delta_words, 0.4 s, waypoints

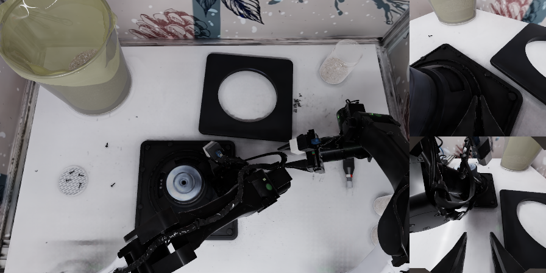R 196 751 187, -88 48 -5, -6 1 100, 41. L 13 801 186, -50 60 63, 79 1 62, 7. Camera 848, -1 95 31, 100 1 0

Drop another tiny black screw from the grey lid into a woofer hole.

R right 0 tipright 1 close 1 L left 1 down 5 near 2 tipaway 0 close 7
